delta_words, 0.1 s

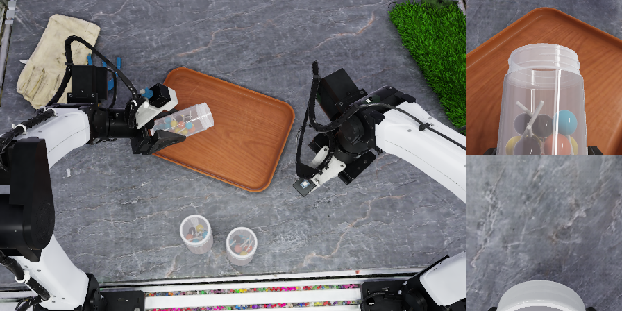R 199 800 286, -4 100 4, -67 -6 74, 56. L -111 793 363, 84 50 20, 26 -5 -96, 55. Camera 864, 1 94 35, 100 -1 0

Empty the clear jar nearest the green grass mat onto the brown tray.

R right 7 down 6 near 12 tipnear 3 tipright 3 close 41 L left 3 down 3 near 2 tipnear 2 cw 1 close 41
